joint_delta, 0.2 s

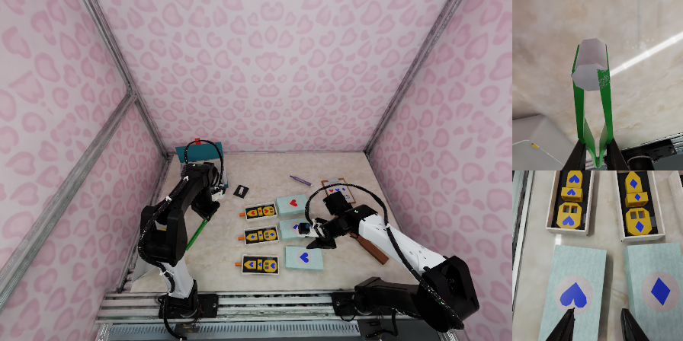R joints 22 73 48 -52 -32 -67, 189 -131 108, -3 57 -82, 100 4 0, 40. L joints -9 103 84 -80 -3 23, 291 266 110, -16 8 -98, -53 -85 2, 19. Camera -112 66 893, 64 0 -77, -1 -100 0

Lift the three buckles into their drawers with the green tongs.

R500500500500500500499 L513578497491466474488
